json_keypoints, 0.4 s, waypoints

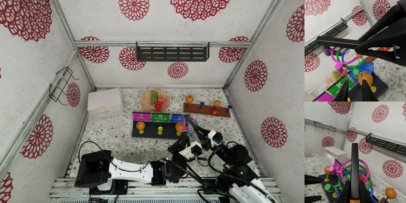R 196 -143 298, 70 70 15, 65 -71 28, 14. L 163 -85 267, 90 -43 -3, -38 -76 -52, 21. Camera -115 75 894, 63 -1 -78, 0 -100 0
{"right": {"points": [112.0, -227.0, 280.5, 185.2, -131.3, 293.6, 207.0, -155.3, 302.9]}, "left": {"points": [54.6, -34.0, 270.1, 155.2, -101.1, 256.3, 170.7, -69.7, 277.7]}}

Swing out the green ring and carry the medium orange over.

{"right": {"points": [111.8, -227.1, 281.5, 189.4, -136.3, 296.9, 202.3, -150.5, 302.4]}, "left": {"points": [55.7, -34.4, 275.3, 155.1, -103.5, 262.0, 171.1, -72.3, 283.9]}}
